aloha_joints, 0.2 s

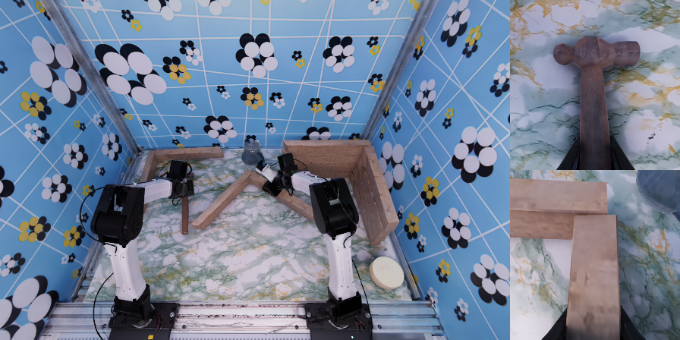R joints 16 127 86 -15 -22 -31, 492 -96 32, 39 50 -77, 80 -59 2, 35. L joints -8 117 71 -13 -11 -16, 476 269 20, 51 12 -85, 19 -98 -2, 26. Camera -118 -59 882, 64 1 -77, 1 -100 -1
[-0.139, 2.042, 1.244, -0.228, -0.185, -0.273, 0.29, 0.288, 2.210, 1.497, -0.267, -0.388, -0.541, 0.38]

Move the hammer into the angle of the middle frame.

[-0.123, 1.960, 1.295, -0.320, -0.086, -0.123, 0.00, 0.288, 2.210, 1.497, -0.267, -0.388, -0.541, 0.00]
